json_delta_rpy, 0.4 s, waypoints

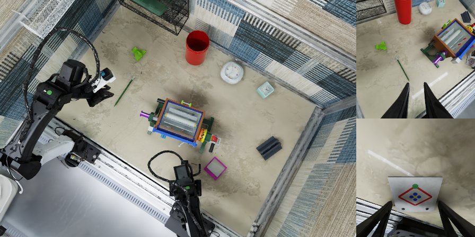R 102 -204 14, 0 0 -100, 55 -83 0, 90. L 262 248 243, 47 -38 -79, -50 -86 12, 27. Camera 163 -126 1189, 16 9 -98, 53 -85 0

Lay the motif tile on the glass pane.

{"right": {"position": {"x": 0.4, "y": 0.4, "z": -0.2}, "rotation": {"roll": 0.0, "pitch": -0.1, "yaw": 0.0}, "grip": 0.55}, "left": {"position": {"x": -0.2, "y": 0.0, "z": -0.1}, "rotation": {"roll": 0.0, "pitch": 0.1, "yaw": 0.0}, "grip": 0.29}}
